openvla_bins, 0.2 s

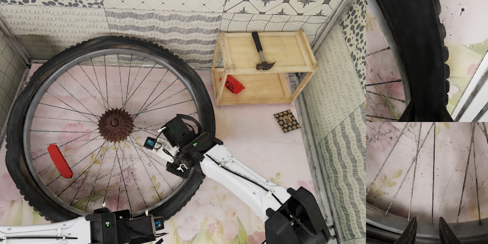R -18 119 810, -24 22 94, 38 -88 30, 31. L -167 305 762, -3 25 97, 17 96 -24, 29. Camera 881, 4 -47 -88

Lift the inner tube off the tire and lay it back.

127 129 128 128 128 127 89 128 128 128 128 128 128 62
